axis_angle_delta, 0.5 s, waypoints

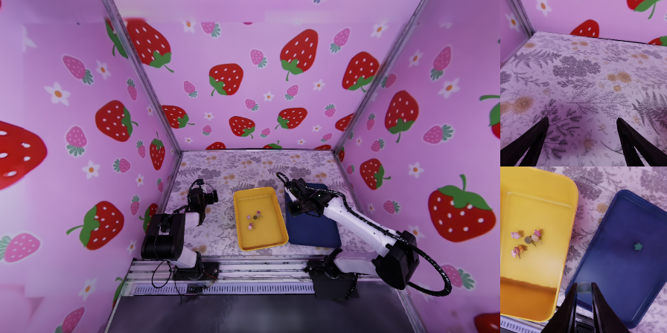R 241 -149 144, 32 13 -94, 38 -93 0, 20. L 383 305 64, 86 1 -51, 5 -100 7, 93. Camera -105 60 889, 63 0 -78, -1 -100 0

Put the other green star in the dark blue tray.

right position: -2.9 -12.0 -4.7; rotation: -0.40 0.90 0.20 16.0; gripper: 1.7
left position: 0.0 0.0 0.0
